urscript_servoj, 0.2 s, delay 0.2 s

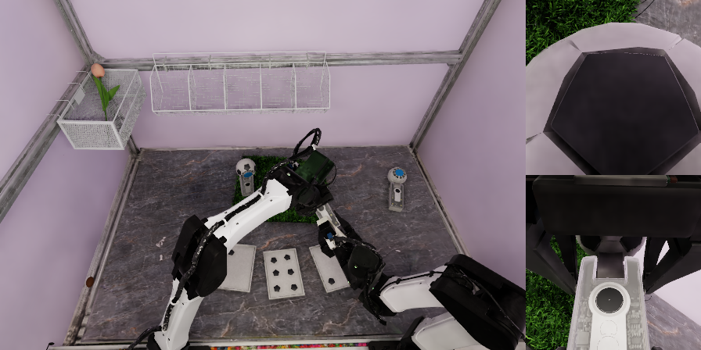R joints 42 86 14 69 26 -30, 319 -125 146, 97 26 -5, 24 -82 52, 49. L joints -48 121 114 -48 -2 -68, 373 -98 165, 40 -40 -83, 24 -83 51, 51. Camera -120 67 878, 64 -1 -77, -2 -100 -1
servoj([0.7277, 1.4928, 0.2361, 1.1976, 0.4560, -0.5210]) # right
rq_move(121) # right
servoj([-0.8447, 2.1194, 1.9931, -0.8420, -0.0357, -1.1846]) # left
rq_move(116) # left

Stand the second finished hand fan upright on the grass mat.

servoj([0.7299, 1.4895, 0.2291, 1.2018, 0.4587, -0.5208]) # right
rq_move(53) # right
servoj([-0.8410, 2.1190, 1.9951, -0.8446, -0.0335, -1.1814]) # left
rq_move(231) # left
